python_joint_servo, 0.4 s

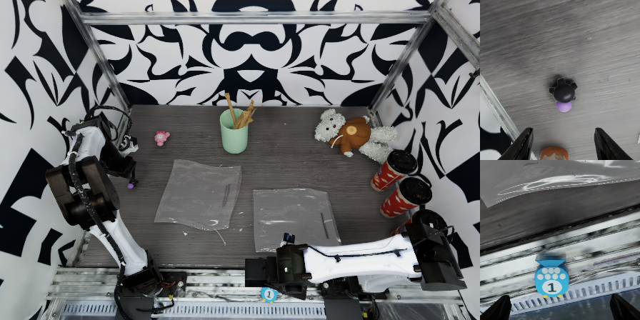R joints 90 85 57 -63 2 106, 5 -67 72, 3 -2 -100, -27 -96 1, 88. L joints 24 113 91 -67 1 39, 342 454 75, -2 0 -100, -26 -97 1, 53. Camera -87 41 854, 54 0 -84, 1 -100 0
right.servo_j([1.567, 1.480, 0.994, -1.101, 0.041, 1.844])
right.gripper.move(0.088)
left.servo_j([0.416, 1.979, 1.589, -1.169, 0.012, 0.689])
left.gripper.move(0.053)

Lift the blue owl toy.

right.servo_j([1.596, 1.518, 1.015, -1.083, 0.011, 1.861])
